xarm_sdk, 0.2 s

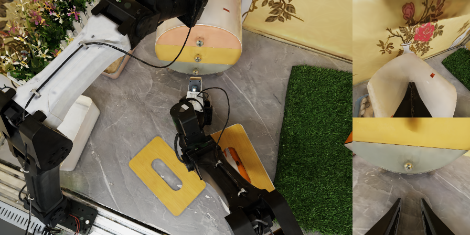R 445 69 33, 85 20 -49, 28 -96 8, 41. L 588 125 274, 79 -33 -51, -40 -92 -1, 0. Camera 162 13 742, 27 12 -96, 37 -93 -1
right.set_servo_cartesian([445.0, 69.4, 33.2, 171.0, -60.1, 24.0])
right.set_gripper_position(367)
left.set_servo_cartesian([587.8, 125.0, 273.8, -178.3, -59.2, -24.9])
left.set_gripper_position(0)

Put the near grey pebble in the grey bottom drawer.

right.set_servo_cartesian([465.7, 83.5, 52.6, 178.4, -65.1, 18.9])
right.set_gripper_position(362)
left.set_servo_cartesian([584.1, 120.9, 261.4, -179.4, -56.7, -25.0])
